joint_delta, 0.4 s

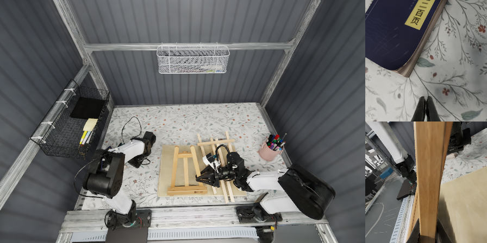R joints 36 78 13 46 -56 12, 139 -24 126, -8 98 -19, 87 -2 -50, 14. L joints -15 94 51 -45 -33 -82, 279 326 42, 15 52 -84, 93 -37 -7, 0. Camera -130 55 876, 64 -1 -77, -3 -100 -1

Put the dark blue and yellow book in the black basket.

R500500500499500500486 L523542500563421452500
